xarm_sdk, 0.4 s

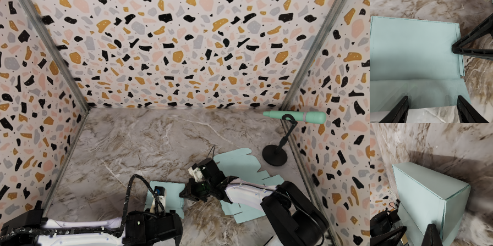R 223 -7 53, 1 77 -64, -4 -64 -77, 0. L 144 53 75, 57 -18 -80, -8 -98 17, 59. Camera -74 -29 859, 65 2 -76, 2 -100 -1
right.set_servo_cartesian([222.8, -6.9, 52.7, -129.7, 1.4, -1.9])
right.set_gripper_position(0)
left.set_servo_cartesian([143.8, 53.3, 75.4, 168.3, -35.1, 1.9])
left.set_gripper_position(543)

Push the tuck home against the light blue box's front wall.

right.set_servo_cartesian([219.7, -10.7, 42.9, -131.4, 2.8, -2.0])
left.set_servo_cartesian([142.4, 55.9, 52.4, 169.1, -35.8, 2.3])
left.set_gripper_position(551)
